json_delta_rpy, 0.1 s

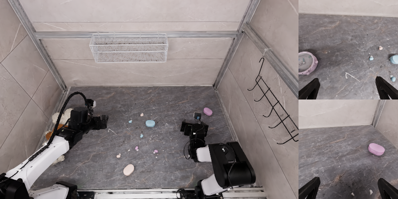R 371 -318 90, 92 -18 -35, -19 -98 1, 94. L 353 210 172, 76 -19 -62, -13 -98 14, 94. Camera -122 -53 891, 64 -1 -77, -1 -100 0

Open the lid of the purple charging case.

{"right": {"position": {"x": 3.9, "y": -3.7, "z": 0.2}, "rotation": {"roll": 0.4, "pitch": 1.3, "yaw": -1.0}}}
